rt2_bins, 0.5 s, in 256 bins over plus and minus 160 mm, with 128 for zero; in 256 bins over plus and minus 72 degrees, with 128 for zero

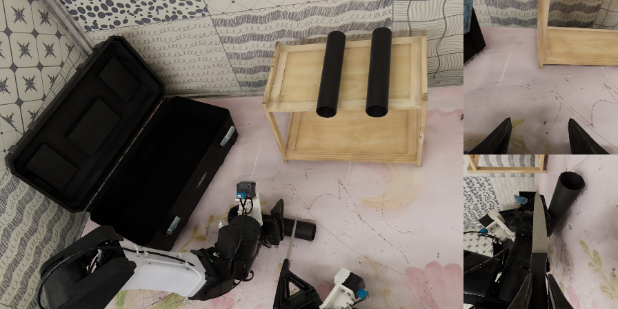R 212 -25 87, 80 57 -20, -17 -10 -98, 18. L 381 51 52, 91 -10 -40, -8 -99 7, 61. Camera 0 -205 866, 50 36 -79, 19 -93 -30

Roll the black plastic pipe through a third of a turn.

0 146 126 128 127 128 127 255 161 123 138 126 121 129 90
